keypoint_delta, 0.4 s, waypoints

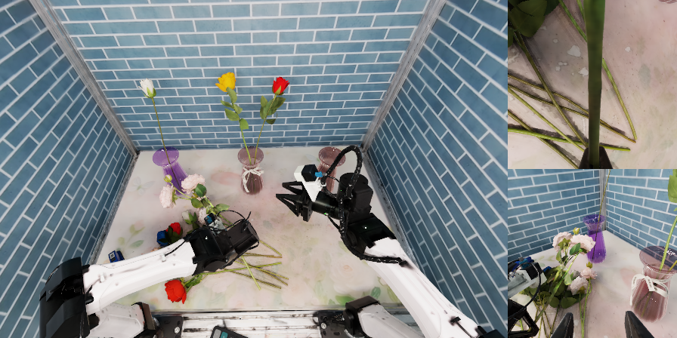R 74 537 354, -87 18 47, 48 6 87, 38. L -72 719 268, 13 88 45, 81 -36 46, 4. Camera 846, -1 78 63, 100 2 0

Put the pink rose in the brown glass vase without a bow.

R470496519492460476485453489 L483492499556460522562463541
